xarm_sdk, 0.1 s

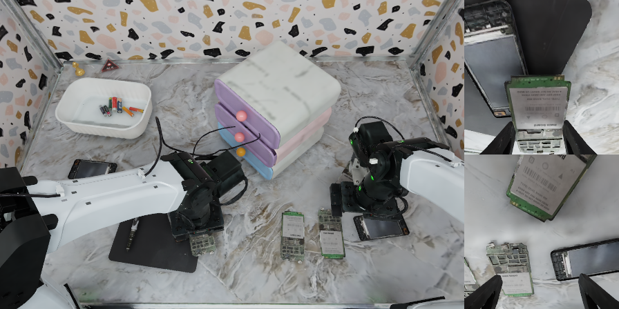R 231 -261 48, -3 -1 -100, -8 -100 1, 80. L 192 82 37, -3 3 -100, 25 -97 -3, 50. Camera 7 -5 697, 50 3 -87, 3 -100 -2
right.set_servo_cartesian([231.1, -261.1, 47.9, 179.4, 1.6, -4.7])
right.set_gripper_position(758)
left.set_servo_cartesian([192.4, 82.1, 36.9, -178.0, 1.3, 14.5])
left.set_gripper_position(476)

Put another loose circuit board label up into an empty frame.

right.set_servo_cartesian([202.2, -219.6, 44.2, 180.6, -1.3, -1.9])
right.set_gripper_position(767)
left.set_servo_cartesian([208.3, 114.9, 42.4, -181.8, -0.6, 22.8])
left.set_gripper_position(77)
